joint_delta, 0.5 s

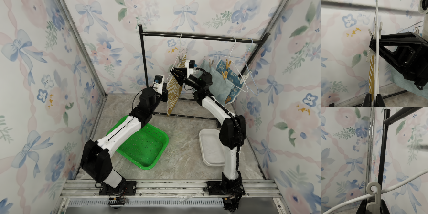R joints 19 122 110 37 -43 13, 524 -3 434, 40 87 30, 89 -44 8, 13. L joints -33 89 77 13 -7 0, 439 45 398, 90 -44 2, -44 -90 1, 3. Camera -119 76 893, 63 -1 -78, 0 -100 1

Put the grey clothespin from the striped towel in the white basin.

R499495497502502503487 L499503501505492500497
